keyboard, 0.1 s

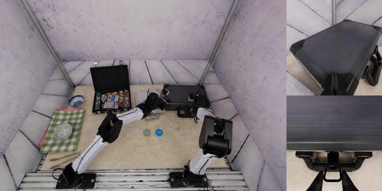R 323 803 548, 0 82 58, 100 3 -4, 29. L 173 771 629, 75 28 60, 62 1 -79, 0. Camera 884, 0 76 65, 100 0 0

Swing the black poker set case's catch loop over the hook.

R> f1 w2 x2
